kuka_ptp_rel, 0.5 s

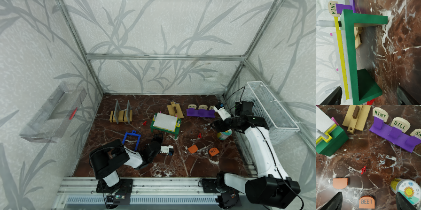R joints -8 70 70 -61 -19 -30, 290 -293 232, 51 25 -82, 44 -90 0, 72. L joints -56 95 23 46 -31 73, 267 38 68, 83 -38 -41, -39 12 -91, 76. Camera -115 62 886, 64 -1 -77, 0 -100 1

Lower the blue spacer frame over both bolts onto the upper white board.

L: PTP_REL {A1 6.02, A2 -16.25, A3 7.59, A4 -42.90, A5 6.74, A6 -38.84}
L: GRIP(75.2)
